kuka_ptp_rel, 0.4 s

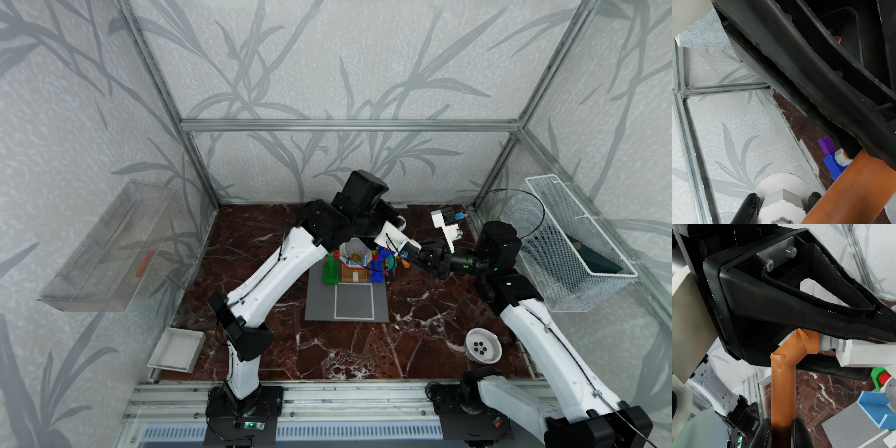R joints 10 60 56 -6 -65 21, 247 -105 362, 25 96 -7, 82 -25 -52, 12. L joints -48 109 131 -58 11 90, 310 -91 378, 38 -72 -58, -38 44 -81, 27. Camera -111 61 894, 64 -1 -77, -1 -100 0

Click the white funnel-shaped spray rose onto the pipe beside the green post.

R: PTP_REL {A1 0.08, A2 0.00, A3 0.00, A4 -0.04, A5 -0.07, A6 0.00}
R: GRIP(0.0)
L: PTP_REL {A1 -0.64, A2 -0.80, A3 0.69, A4 -1.77, A5 -0.28, A6 -0.71}
L: GRIP(0.0)
